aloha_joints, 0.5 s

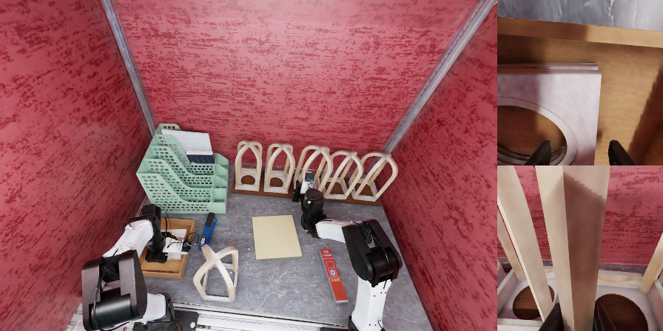R joints 20 117 60 47 15 4, 540 -155 140, 98 9 -16, 9 -100 -1, 21. L joints 20 82 45 -53 0 104, 204 382 34, 1 0 -100, -99 -11 -1, 45. Camera -78 53 872, 69 4 -72, 9 -100 3
[0.357, 1.428, 0.786, -0.917, 0.000, 1.821, 0.51, 0.348, 2.036, 1.047, 0.823, 0.256, 0.065, 0.23]

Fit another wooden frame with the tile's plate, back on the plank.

[0.359, 1.432, 0.784, -0.911, 0.001, 1.817, 0.51, 0.327, 2.131, 1.162, 0.814, 0.224, 0.040, 0.00]
